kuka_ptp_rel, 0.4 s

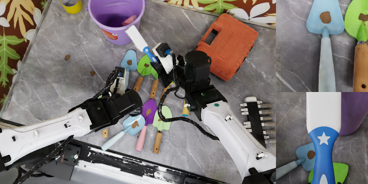R joints 29 103 64 7 -27 -16, 397 7 149, 44 75 -50, 86 -51 0, 22. L joints -49 89 48 -21 -33 -45, 291 110 79, 66 7 -75, 8 -100 -2, 46. Camera 146 3 756, 21 6 -98, 25 -97 0

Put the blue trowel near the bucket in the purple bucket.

R: GRIP(0.0)
L: PTP_REL {A1 0.49, A2 5.12, A3 -1.75, A4 7.16, A5 0.18, A6 0.48}
L: GRIP(47.0)
